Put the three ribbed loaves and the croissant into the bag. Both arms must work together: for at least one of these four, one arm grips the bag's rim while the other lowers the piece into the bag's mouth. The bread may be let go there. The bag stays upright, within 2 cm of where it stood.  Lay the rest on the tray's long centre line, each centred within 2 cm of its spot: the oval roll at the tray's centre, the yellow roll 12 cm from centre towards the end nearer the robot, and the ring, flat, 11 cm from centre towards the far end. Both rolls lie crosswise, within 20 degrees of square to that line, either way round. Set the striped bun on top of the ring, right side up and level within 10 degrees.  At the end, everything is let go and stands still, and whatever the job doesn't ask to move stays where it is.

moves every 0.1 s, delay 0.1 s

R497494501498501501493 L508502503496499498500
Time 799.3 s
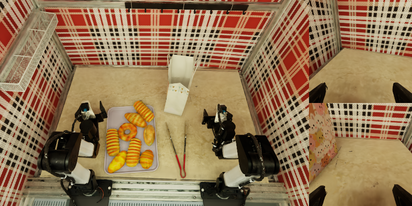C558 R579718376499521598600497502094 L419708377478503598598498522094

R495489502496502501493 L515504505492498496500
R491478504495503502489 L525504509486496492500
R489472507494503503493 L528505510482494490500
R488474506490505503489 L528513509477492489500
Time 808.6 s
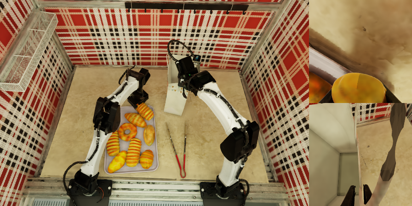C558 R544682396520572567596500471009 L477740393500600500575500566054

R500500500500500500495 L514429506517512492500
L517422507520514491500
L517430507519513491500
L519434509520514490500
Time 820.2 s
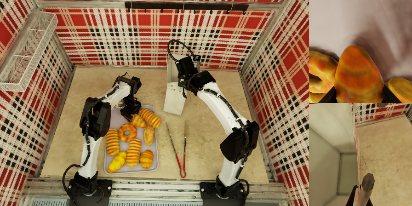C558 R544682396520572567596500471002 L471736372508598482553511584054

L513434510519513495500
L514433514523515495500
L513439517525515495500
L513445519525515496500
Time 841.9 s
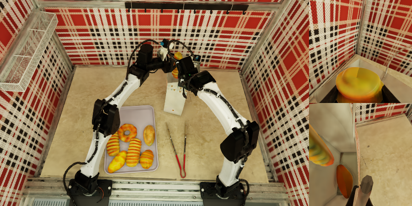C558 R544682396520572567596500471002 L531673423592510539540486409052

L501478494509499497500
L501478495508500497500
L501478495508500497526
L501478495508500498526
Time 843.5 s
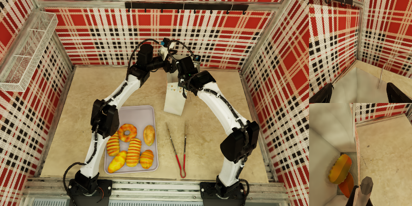C558 R544682396520572567596500471002 L532667421592505539540492409077

L500502501
hold
hold
hold
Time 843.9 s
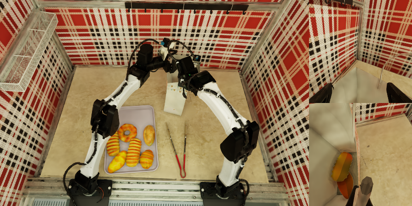C558 R544682396520572567596500471002 L532667421592505540540492409077

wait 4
L495489500498501501500
L490476500497502503500
L476475499492498507500
L463490500486494511500
L459526497477490516500
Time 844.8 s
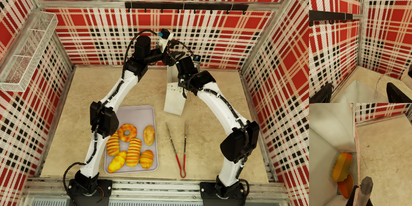C558 R544682396520572567596500471002 L528652420591503541541494409077

L458535491473488518500
L463532477475488517500
L466528468478489516500
L474526472483491514500
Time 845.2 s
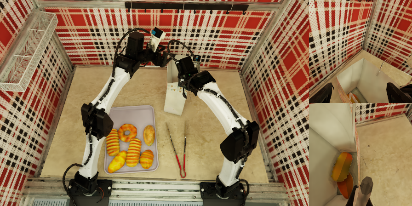C558 R544682396520572567596500471002 L516658417584526548553482417077

L478528472486493513500
L482535470485494512500
L481543465483494513500
L488530474488496510500
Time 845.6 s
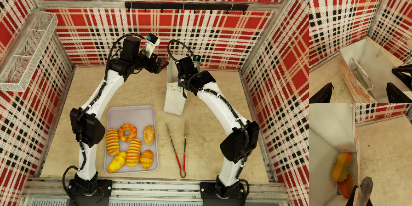C558 R544682396520572567596500471002 L507665407574544550563477426077

L490526472489496509500
L490527469489496508500
L487535461486495510500
L490527470489496508500
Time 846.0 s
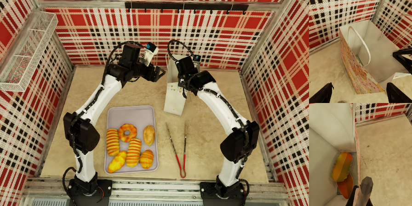C558 R544682396520572567596500471002 L504671398569554549568476431077

L489526471489496508500
L487531469488496508500
L484539462485495510500
L489531470487496508500
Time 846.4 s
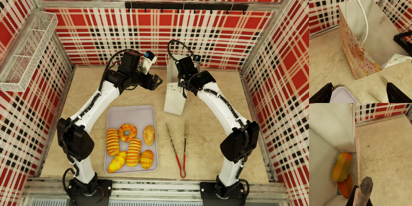C558 R544682396520572567596500471002 L501676390564561547572475435077

L488529470487496508500
L486532469487495509500
L482540461484495511500
L486533468487496509500
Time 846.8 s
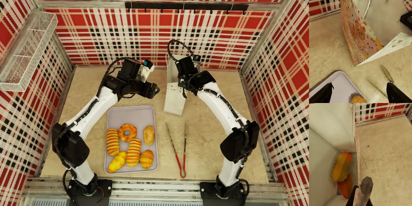C558 R544682396520572567596500471002 L497682381557569544576475441077

L486532469487495509500
L484534467486495509500
L482540461484494511500
L484533468486496509500
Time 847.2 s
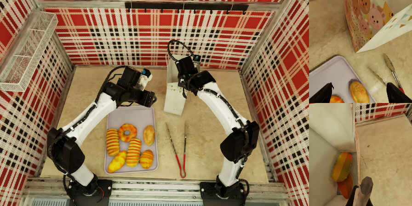C558 R544682396520572567596500471002 L493690371550577540581475447077

L484533468486495509505
L483535466486495510505
L480541458484495511500
L484533466486496509500
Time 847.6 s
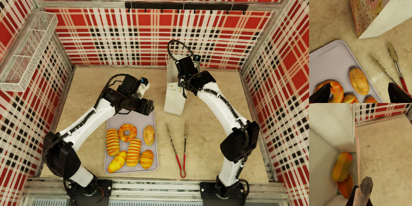C558 R544682396520572567596500471002 L489696363543583534585476452082

L482533466486495510500
L482534465486495510500
L479540457483494512500
L482534465485495510500
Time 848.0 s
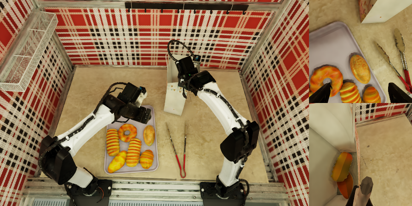C558 R544682396520572567596500471002 L485703354537588528588477458082

L481533465485495511500
L480535463484494512500
L478540457482494514500
L481532465484495512500
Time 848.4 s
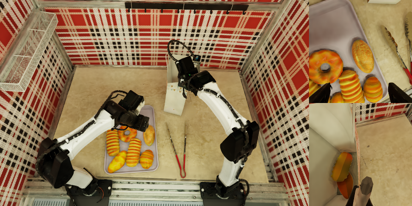C558 R544682396520572567596500471002 L482710346530593521591479464082

L480531468483494513500
L481529470483494513500
L480532468481494514500
L481531470482496514500
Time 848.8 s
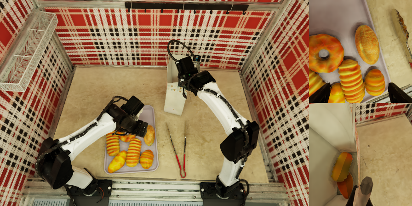C558 R544682396520572567596500471002 L480715341524596515594481471082

L482531473481495515505
L483529474480495516505
L483528475480495516500
L484521479483496514500
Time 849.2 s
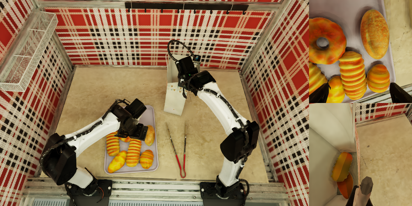C558 R544682396520572567596500471002 L478721337516599505596486477086

L486516481484495513500
L487515482483495514500
L487516482483496514500
L486517481482496514500
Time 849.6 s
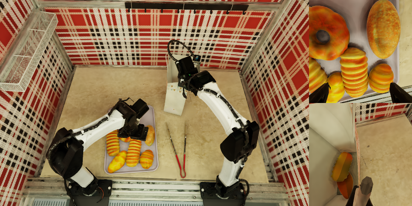C558 R544682396520572567596500471002 L478723337510599498598490482086

L486516480481496514500
L486513481484497512500
L487511481486498510500
L486508481488498509500
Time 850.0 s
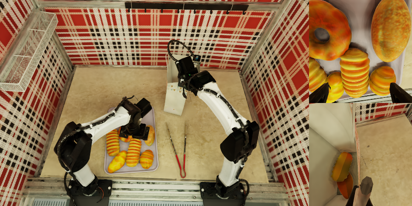C558 R544682396520572567596500471002 L478725337505600493599494485086

L487507481488499508500
L487507482488499508500
L487507482489499508500
L488507483490499507500
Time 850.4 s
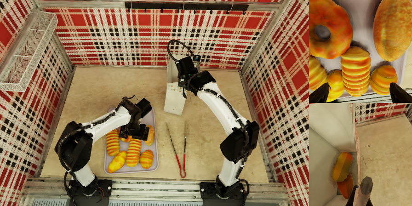C558 R544682396520572567596500471002 L477726336503599490599496486086

L490504486492499506500
L492502490494500504500
L495501493496500503500
L498500496
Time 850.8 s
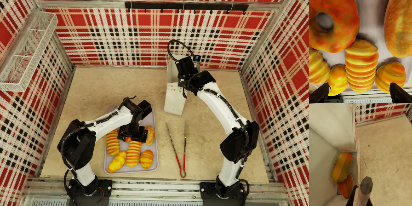C558 R544682396520572567596500471002 L474727333498599484599500486086

hold
hold
hold
hold
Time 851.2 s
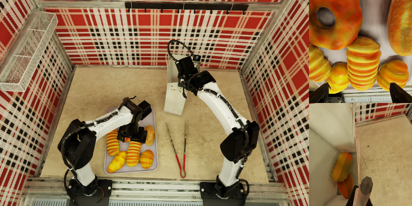C558 R544682396520572567596500471002 L474727332497599483599500486086

L502512500
L503523499
L503525499
L503527499
L504523501502499498500
L504522501502499498500
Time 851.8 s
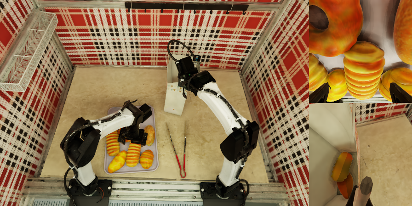C558 R544682396520572567596500471002 L474734332497598482599501487086

L503520501
L504517502
L503515501
L502514500
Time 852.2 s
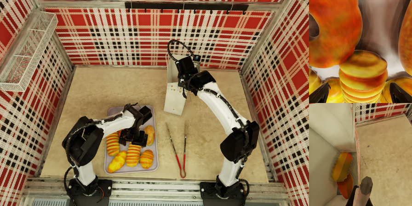C558 R544682396520572567596500471002 L475739332497598483599500488086

L501514499
L501514499
L501512499
L501509499501501499495
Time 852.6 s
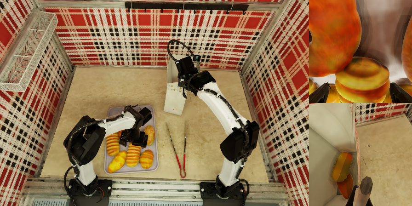C558 R544682396520572567596500471002 L475742332498599483599500488086

L500507499501501499495
L500505498501501500490
L500504498500501500490
L500504498500501500490
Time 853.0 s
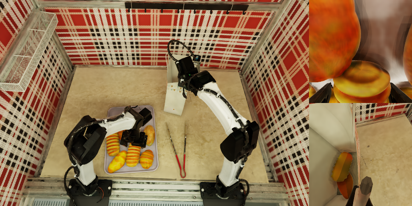C558 R544682396520572567596500471002 L475742332498599484599500488074

L500504499500501500490
L500504499500501500490
L499503499500501500490
L500502499500500500490
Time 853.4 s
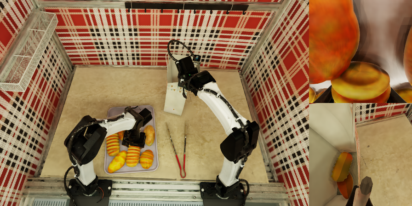C558 R544682396520572567596500471002 L475743332498599484599500487060

L499501499500500500490
L499500499500500500490
L499500499500500500490
L499500499500500501490
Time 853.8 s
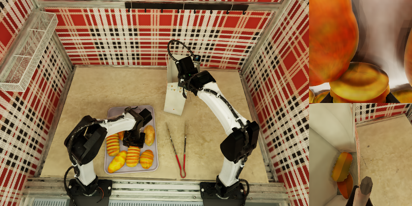C558 R544682396520572567596500471002 L475743332499599484599499487051

L499499499500500501495
L499499499500500500495
L499499499500500500495
L499499499500500500505
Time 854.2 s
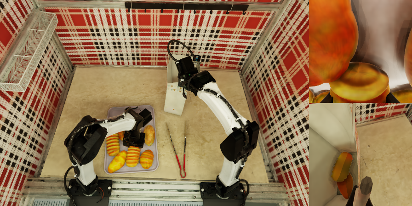C558 R544682396520572567596500471002 L475744332498599484599500487051

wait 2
L500484501
L501469502501501499500
L506449511505502494500
L513434521510504489500
L517429529514506485500
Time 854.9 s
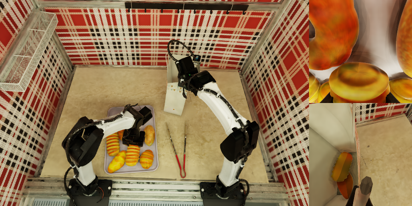C558 R544682396520572567596500471002 L476736333500599485599498486051

L517431532516508484500
L516436535516509484500
L517438537517510483500
L520437539518510482500
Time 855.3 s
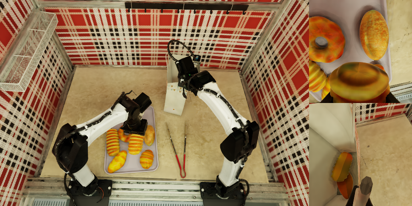C558 R544682396520572567596500471002 L482714343516599501596485477051

L521435541520510481500
L522433543521511480500
L523432544522511479500
L524432546522511478500
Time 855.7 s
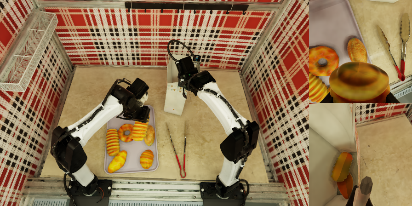C558 R544682396520572567596500471002 L488697354533593514590473466051

L526434547522512478500
L528436549522512478500
L529437550523513477500
L530434550524513477500
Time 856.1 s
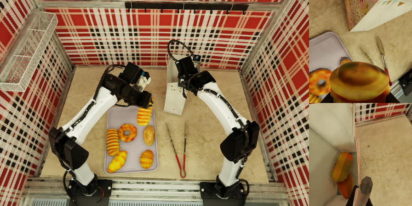C558 R544682396520572567596500471002 L494681366551583524581463454051

L530430549525513476500
L531426548526512476500
L531426546527512476500
L531427545528512476500
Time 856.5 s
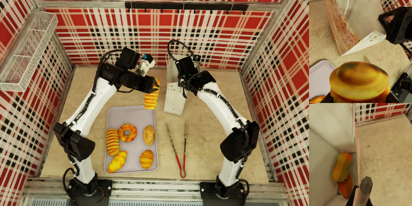C558 R544682396520572567596500471002 L502665378568567530568458441051

L531429544528512476500
L530433544529512476500
L529436543530512476500
L528444543531512477500
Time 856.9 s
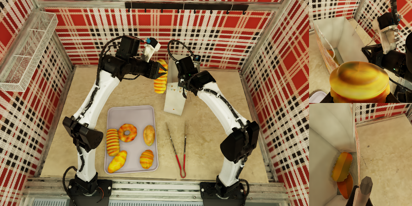C558 R544682396520572567596500471002 L510654389580550533556456430051

L528448543532512477500
L527456543534512477500
L525461543535511477500
L523467541537511478500
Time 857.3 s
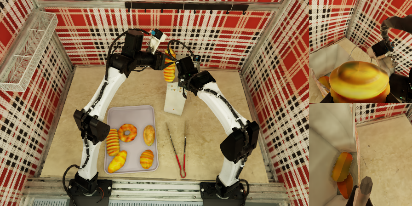C558 R544682396520572567596500471002 L519651401590530532542461418051

L522473539538510479500
L518481535538509481500
L515484530539508483500
L506475518533505486500
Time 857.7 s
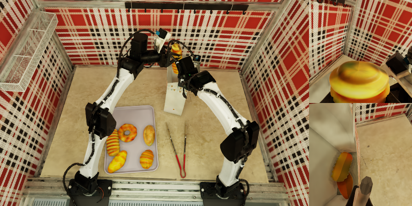C558 R544682396520572567596500471002 L529657414596509527528476407051

L502472512534503487500
L498467507536502488500
L496465504533501489500
L496480504528500492500
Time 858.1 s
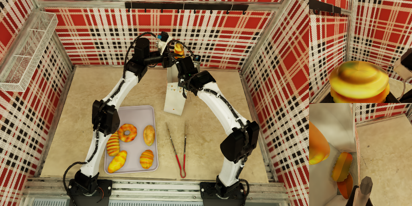C558 R544682396520572567596500471002 L531657418597496525524492403051

L495490504524499494500
L495493504523499494500
L494488503521499494500
L494483502520499494500
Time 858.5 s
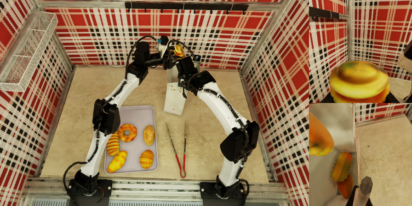C558 R544682396520572567596500471002 L532661419597493524524500403051

L493483501518499495500
L493486501517499495500
L493489501515499495500
L493489501515498495500
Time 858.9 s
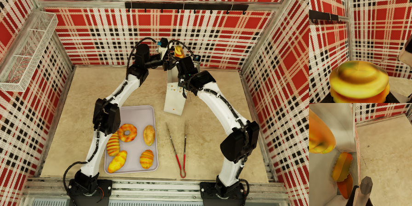C558 R544682396520572567596500471002 L532663419597491524524504403051

L493484500515498495527
L492479500515499495527
L492473499515499495516
L492472499514499495500
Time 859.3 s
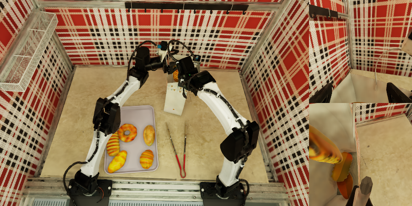C558 R544682396520572567596500471002 L532666419597491524524505403077

L492473499513499495500
L492474499513499495500
L493475499512499496500
L494478499510499496500
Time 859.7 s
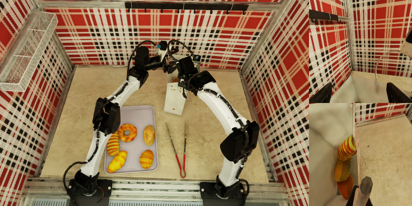C558 R544682396520572567596500471002 L531664419597489523525509404077

L497482498508500497500
L499487497505500498500
L500493498
hold
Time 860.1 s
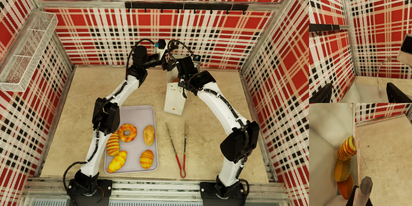C558 R544682396520572567596500471002 L530660419596484523525516405077

hold
hold
L499492499496499504500
L497485498493498507500
L489483495488495512500
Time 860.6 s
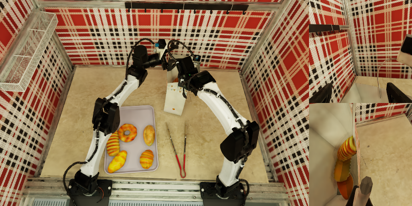C558 R544682396520572567596500471002 L530658419596486523525515404077

L482487492484493516500
L469495488480490518500
L458499485480487518500
L465505488484489514500
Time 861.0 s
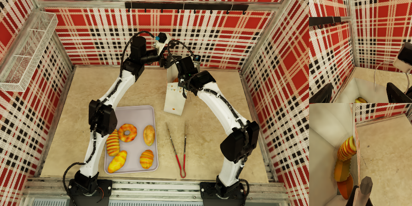C558 R544682396520572567596500471002 L524653416595504530530506405077

L465515487483489512500
L466526486482490512500
L467532485481490512500
L464526482483489511500
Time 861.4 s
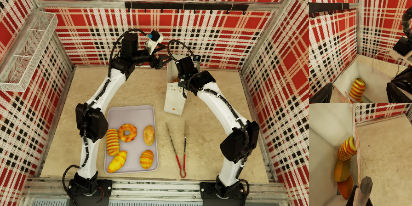C558 R544682396520572567596500471002 L513657413591519538539497408077

L463521477484489510500
L465519475485489509500
L466520473485489508500
L467525471484489509500
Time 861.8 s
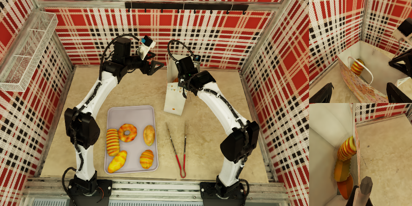C558 R544682396520572567596500471002 L503661406584532543549489413077

L469529471483489509500
L470530469483489508500
L470532468483488508500
L470534466482488508500
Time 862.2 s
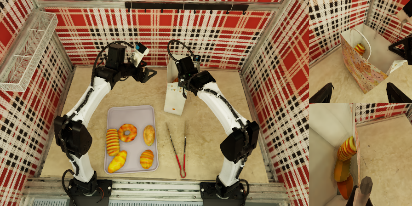C558 R544682396520572567596500471002 L495667398578543546556484419077

L471533466482488508500
L472534466482488508500
L471536465481488508500
L478529474485491507500
